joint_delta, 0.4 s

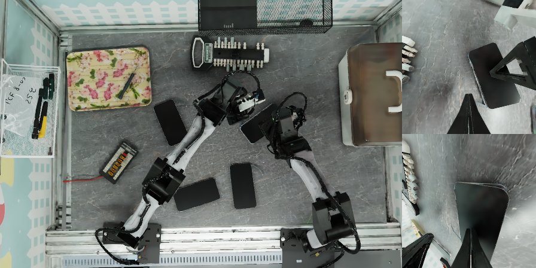R joints 20 106 63 -18 -7 74, 396 -142 35, 41 27 -87, -69 -53 -49, 0. L joints -34 138 118 -41 26 29, 442 -71 65, 12 -60 -79, -94 -33 11, 0. Camera 218 79 1457, 9 0 -100, 3 -100 0

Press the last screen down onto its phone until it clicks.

R499535495484504501500
